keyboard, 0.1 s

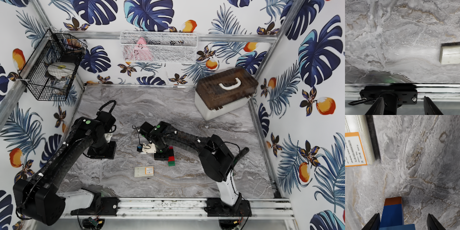R -30 870 357, 2 100 5, 1 -5 100, 55. L -271 775 302, -2 100 -5, 100 2 -1, 49. Camera 946, 2 82 57, 100 -2 0

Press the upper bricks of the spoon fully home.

R> x1
